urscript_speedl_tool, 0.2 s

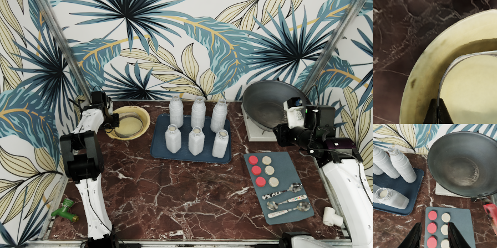R 332 596 440, -11 67 73, 99 0 14, 35. L -351 831 637, -5 90 44, 99 0 11, 4. Camera 884, 1 79 61, 100 -1 0

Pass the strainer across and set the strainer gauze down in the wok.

speedl(in_tool([0.000, 0.000, 0.000, 0.00, 0.00, 0.00]), a=5) # right
rq_move(159) # right
speedl(in_tool([0.041, 0.001, -0.082, 0.00, 0.04, 0.00]), a=5) # left
rq_move(255) # left
